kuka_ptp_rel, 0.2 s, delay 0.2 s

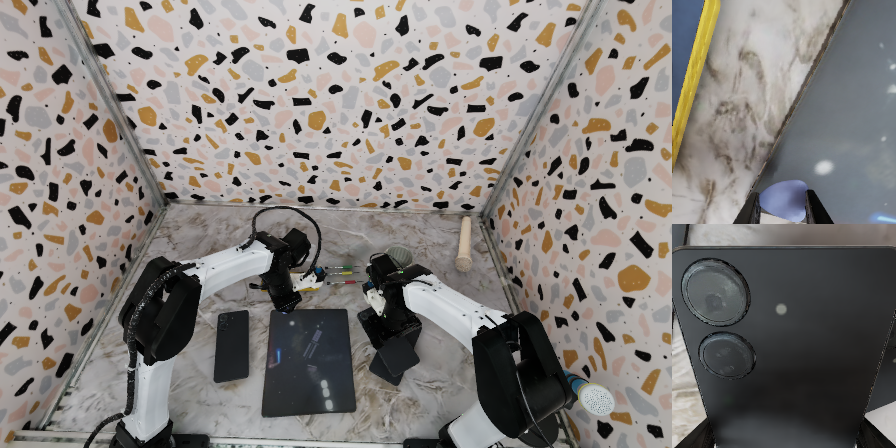R joints 26 92 59 -56 0 -2, 242 -186 59, 2 0 -100, 47 -88 0, 80. L joints -34 119 90 -58 5 27, 325 71 45, -1 -9 -100, -87 -49 5, 28. Camera -99 -40 831, 68 -1 -74, 1 -100 3

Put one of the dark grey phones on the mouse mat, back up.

R: PTP_REL {A1 3.79, A2 4.27, A3 4.56, A4 -0.18, A5 -0.17, A6 8.50}
R: GRIP(59.6)
L: PTP_REL {A1 0.01, A2 -2.48, A3 -4.25, A4 1.83, A5 -0.49, A6 -3.94}
L: GRIP(21.8)
